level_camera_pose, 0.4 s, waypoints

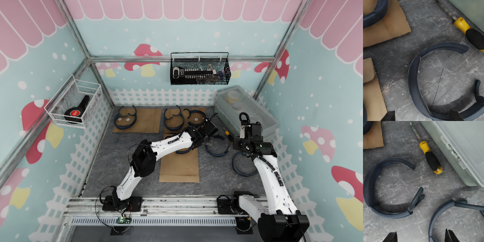R 314 697 420, 5 79 61, 100 1 -10, 41. L 162 774 491, 36 78 52, 91 -18 -37, 47. Camera 914, 1 78 63, 100 -1 0
R578674355505579561600501490041 L541693373536578552591482463047

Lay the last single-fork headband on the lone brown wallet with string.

R578674355505579561600501490042 L546723384536578552591482463046
